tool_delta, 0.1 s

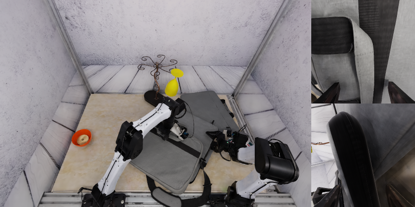R 332 830 460, -57 45 69, 27 89 -36, 67. L 74 768 451, 2 100 -3, -56 -1 -83, 70. Camera 876, 1 75 66, 100 -1 0

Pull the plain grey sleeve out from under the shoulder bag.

R498498502501501500495 L502501503500502500496
